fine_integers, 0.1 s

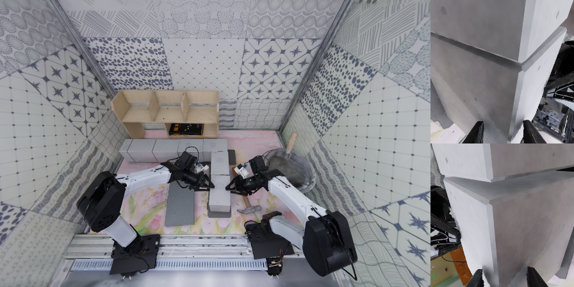R 177 -143 120, 6 78 -62, -12 -61 -78, 36. L 197 -45 118, -29 -78 -55, -5 -56 83, 33. Camera -75 -44 804, 63 -6 -78, -10 -100 0
17666,-14348,12011,-22321,1658,24,3573,19727,-4458,11761,21529,-2282,-2911,3303

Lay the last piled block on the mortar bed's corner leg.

17309,-12795,13529,-21262,719,209,4820,20422,-6988,13855,20605,-3324,-1782,4494
